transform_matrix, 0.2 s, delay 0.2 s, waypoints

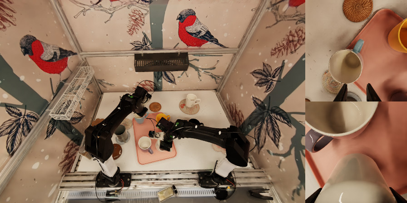R 190 3 89, 6 28 -96, 98 -19 0, 83. L 373 143 184, 37 -8 -92, -60 -78 -17, 25. Camera -124 59 873, 65 0 -76, -2 -100 -2
right matrix: 0.184 0.981 0.061 0.190 0.939 -0.193 0.283 0.003 0.290 0.005 -0.957 0.089; gripper: 0.083
left matrix: 0.710 -0.599 0.371 0.373 -0.616 -0.783 -0.084 0.143 0.341 -0.169 -0.925 0.184; gripper: 0.025

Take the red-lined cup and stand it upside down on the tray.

right matrix: 0.185 0.983 0.022 0.184 0.954 -0.185 0.238 -0.006 0.238 -0.023 -0.971 0.059; gripper: 0.041
left matrix: 0.710 -0.595 0.377 0.374 -0.614 -0.785 -0.082 0.143 0.345 -0.173 -0.923 0.183; gripper: 0.028
